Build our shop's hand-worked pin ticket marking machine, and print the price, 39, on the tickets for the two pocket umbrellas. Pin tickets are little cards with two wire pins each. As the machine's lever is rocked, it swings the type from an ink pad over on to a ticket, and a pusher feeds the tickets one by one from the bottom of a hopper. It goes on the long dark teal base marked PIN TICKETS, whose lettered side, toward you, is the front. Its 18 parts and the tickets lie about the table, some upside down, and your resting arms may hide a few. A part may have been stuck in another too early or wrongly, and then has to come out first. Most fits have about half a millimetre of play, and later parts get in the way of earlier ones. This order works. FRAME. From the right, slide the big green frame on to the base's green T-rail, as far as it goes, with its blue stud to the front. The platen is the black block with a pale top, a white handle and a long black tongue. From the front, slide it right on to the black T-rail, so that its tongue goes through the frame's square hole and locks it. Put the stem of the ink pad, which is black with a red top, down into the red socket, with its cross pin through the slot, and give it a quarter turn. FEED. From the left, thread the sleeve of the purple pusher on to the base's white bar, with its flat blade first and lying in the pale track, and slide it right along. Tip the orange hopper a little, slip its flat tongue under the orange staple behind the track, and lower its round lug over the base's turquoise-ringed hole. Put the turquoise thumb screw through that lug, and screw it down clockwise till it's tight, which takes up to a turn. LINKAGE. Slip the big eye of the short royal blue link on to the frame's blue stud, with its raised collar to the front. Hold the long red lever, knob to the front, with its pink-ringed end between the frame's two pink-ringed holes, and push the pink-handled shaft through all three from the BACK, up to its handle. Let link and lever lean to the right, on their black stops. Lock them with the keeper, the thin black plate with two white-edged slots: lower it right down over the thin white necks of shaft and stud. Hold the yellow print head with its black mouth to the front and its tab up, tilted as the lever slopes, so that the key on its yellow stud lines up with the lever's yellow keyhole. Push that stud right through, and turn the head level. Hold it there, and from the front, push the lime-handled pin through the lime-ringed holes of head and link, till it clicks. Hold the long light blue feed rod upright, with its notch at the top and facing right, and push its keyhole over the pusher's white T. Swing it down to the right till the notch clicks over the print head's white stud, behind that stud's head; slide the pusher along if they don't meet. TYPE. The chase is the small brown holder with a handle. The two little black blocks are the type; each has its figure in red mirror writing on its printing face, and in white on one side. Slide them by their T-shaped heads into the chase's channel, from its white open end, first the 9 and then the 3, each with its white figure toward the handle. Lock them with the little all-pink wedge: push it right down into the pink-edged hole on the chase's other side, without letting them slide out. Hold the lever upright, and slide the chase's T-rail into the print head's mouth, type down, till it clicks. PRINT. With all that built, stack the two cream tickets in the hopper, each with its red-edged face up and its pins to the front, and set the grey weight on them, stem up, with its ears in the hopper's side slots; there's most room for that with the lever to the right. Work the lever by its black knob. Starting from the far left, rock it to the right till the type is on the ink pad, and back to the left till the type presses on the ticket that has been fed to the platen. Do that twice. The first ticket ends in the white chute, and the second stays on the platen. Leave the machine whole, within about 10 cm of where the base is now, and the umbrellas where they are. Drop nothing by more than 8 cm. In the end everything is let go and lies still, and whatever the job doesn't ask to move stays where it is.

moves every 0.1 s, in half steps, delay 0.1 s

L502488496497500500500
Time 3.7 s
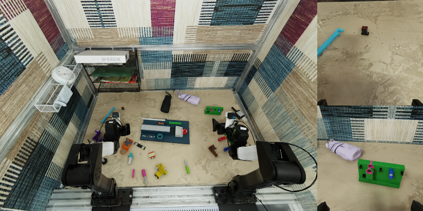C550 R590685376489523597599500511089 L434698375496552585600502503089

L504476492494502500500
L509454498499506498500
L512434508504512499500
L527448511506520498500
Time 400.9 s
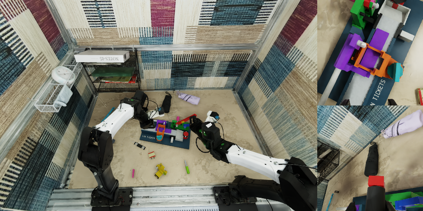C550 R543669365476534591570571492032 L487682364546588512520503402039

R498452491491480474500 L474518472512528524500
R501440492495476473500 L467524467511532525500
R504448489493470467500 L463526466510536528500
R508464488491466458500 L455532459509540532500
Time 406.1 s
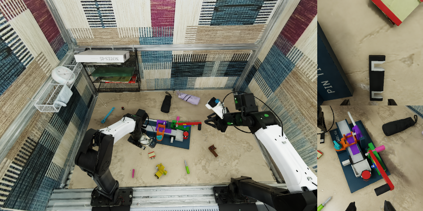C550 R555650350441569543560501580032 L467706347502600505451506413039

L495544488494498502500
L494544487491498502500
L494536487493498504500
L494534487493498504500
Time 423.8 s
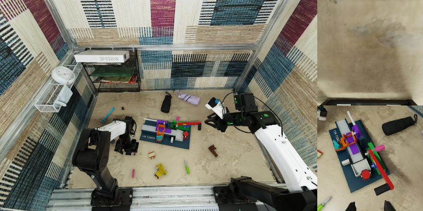C550 R555650350442569543560501580032 L449714334499599483600500493077

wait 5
L498482501
L498462504501500502500
L503456519510502502500
L507450536518506503500
L512450558532508504500
L515450574541508505500
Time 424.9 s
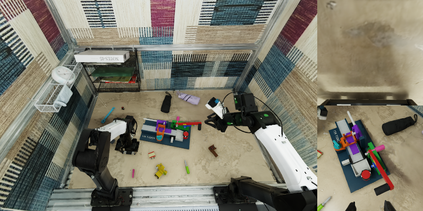C550 R555650350442569543560501580032 L451712336498599486600501490077

L521446590551510504500
L527440603558510503500
L520444588549506503500
L524436590551504501500
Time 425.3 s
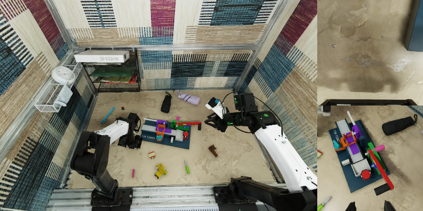C550 R555650350442569543560501580032 L455709345497600505599504483077

L528430595554504502500
L524432584548504501500
L533418592556502498500
L539408598560502496500
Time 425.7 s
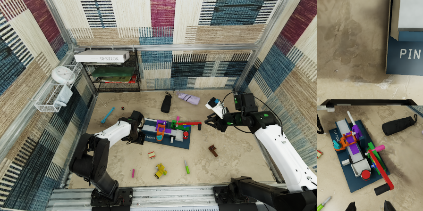C550 R555650350442569543560501580032 L459705352496598521598508480077

L549390605567502493500
L555376608572502489500
L557364604575500486500
L538382583559496489500
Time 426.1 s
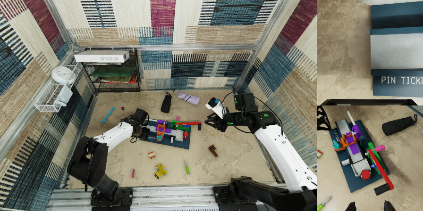C550 R555650350442569543560501580032 L467696362500590544596511476077

L540376579559496487500
L543364576561494482500
L555344577568494479500
L543358566558494479500
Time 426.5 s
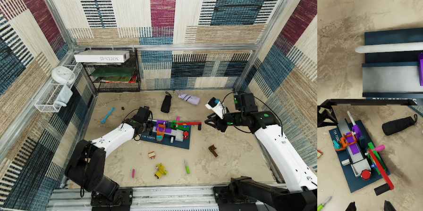C550 R555650350442569543560501580032 L474687368505579560596513476077

L540346563562492477500
L540338560565490474500
L531356549554490478500
L548350548559492474500
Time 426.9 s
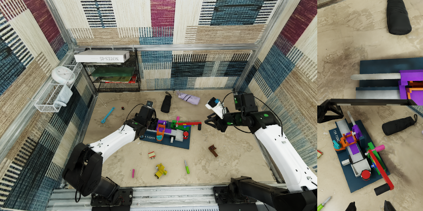C550 R555650350442569543560501580032 L482676373510566575597511477077

L557346549564490470500
L548362541555490472500
L556386539551490473500
L562414536545490475500
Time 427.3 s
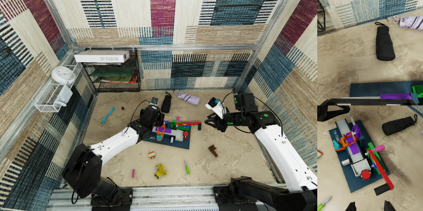C550 R555650350442569543560501580032 L490666376515550585597509477077

L577432535545490475500
L582454525537492476500
L575464520536490475500
L567470517535488476500
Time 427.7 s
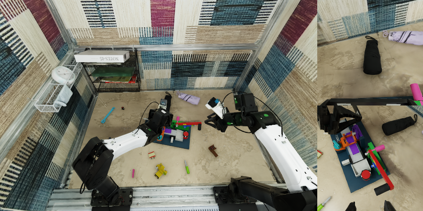C550 R555650350442569543560501580032 L504669377518540590597508477077

L543464516529488478500
L538472507526488478500
L540478500525490477500
L552492493525490477500
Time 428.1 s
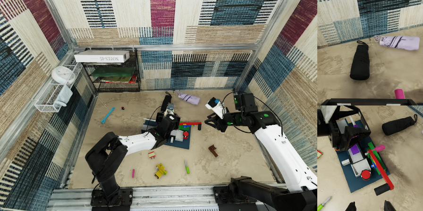C550 R555650350442569543560501580032 L513673377519532593597507478077

L545492494520492480500
L538492492520492480500
L535488489520490478500
L540496485519492479500
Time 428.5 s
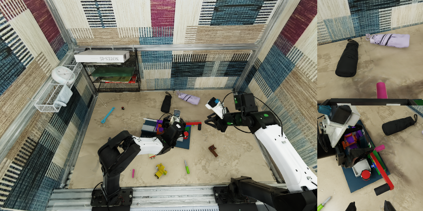C550 R555650350442569543560501580032 L521680373520528594597506477077

L542504478517494480500
L533500483514494480500
L521486490516492479500
L514480501514492480500
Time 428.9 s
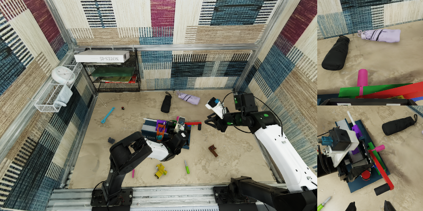C550 R555650350442569543560501580032 L528688367523525594597506475077

L508480506513492481500
L505482509510492484500
L504484507508492485500
L505480506508494485500
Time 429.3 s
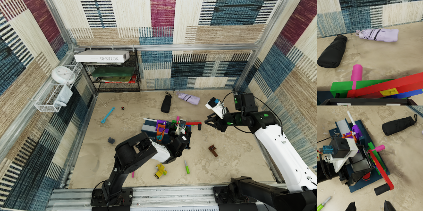C550 R555650350442569543560501580032 L529691366522523595597505476077

L505480509507494486500
L500480513507494486500
L499484514507492486500
L500484516507492486500
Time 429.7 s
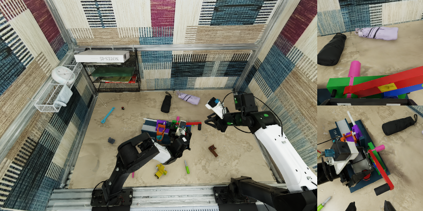C550 R555650350442569543560501580032 L529693366522523595597505476077

L497480515505492488500
L497472515507492489500
L497470515507492489500
L499470514507494489500
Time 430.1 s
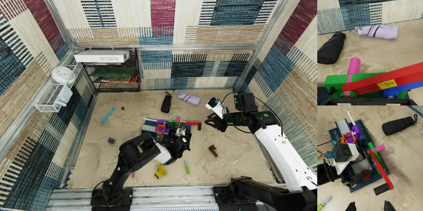C550 R555650350442569543560501580032 L529694366522523595597504476077

L499470514507494489500
L500470513507494489500
L502472512507494489500
L503472510507494489500
L502480506504498492500
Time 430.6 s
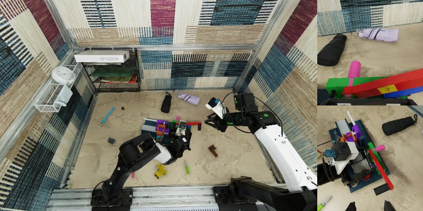C550 R555650350442569543560501580032 L529691367521520596598501479077

L501494502
hold
hold
hold
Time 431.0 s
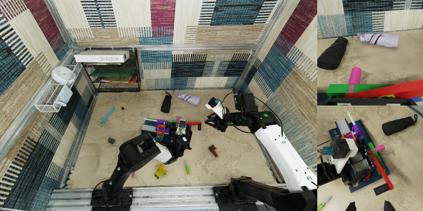C550 R555650350442569543560501580032 L530690367520518596598499479077

L500506500
L500508500501502502500
L500508500
L499510498
L499514498
L497516500
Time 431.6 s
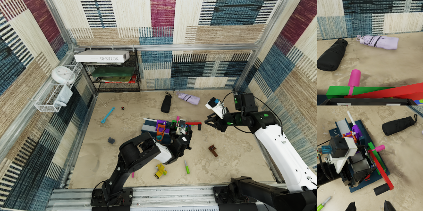C550 R555650350442569543560501580032 L530689368521517596598498479077

L497518500
L497518497497502505500
L496518498497502505500
L496518498497502505500
L497514500
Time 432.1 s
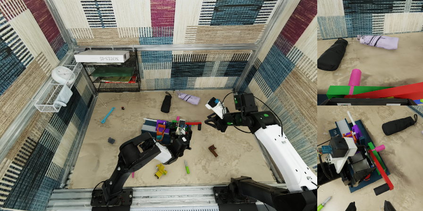C550 R555650350442569543560501580032 L529690368521517596598498479077

L499508498
hold
hold
hold
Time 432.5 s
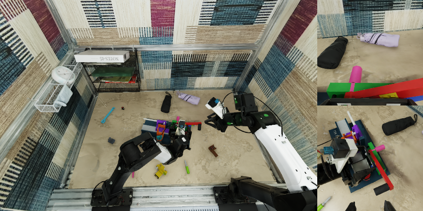C550 R555650350442569543560501580032 L529691368521518596598499479077

hold
L502502499500500500505
L503504497
L503506497
L505510496
L505510496
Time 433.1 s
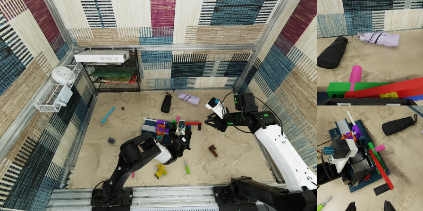C550 R555650350442569543560501580032 L529692368521518596598499479077

L506506498
L506500498
L507498496
L504498499
L504498502
L502498506
L501498507
L501496507
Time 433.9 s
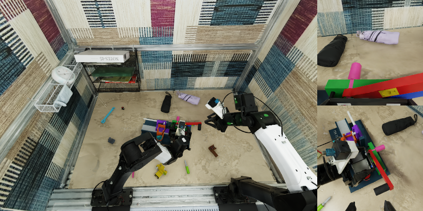C550 R555650350442569543560501580032 L529693367521519596598500478077

L501494507
L501496507
L501500507
L501502507
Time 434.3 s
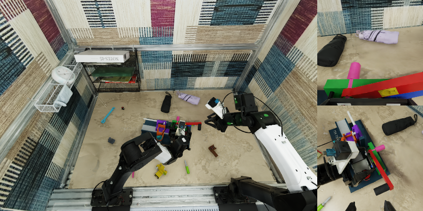C550 R555650350442569543560501580032 L529693368522519596597500478077

L501504507
L500506506
L500510506
L500510506
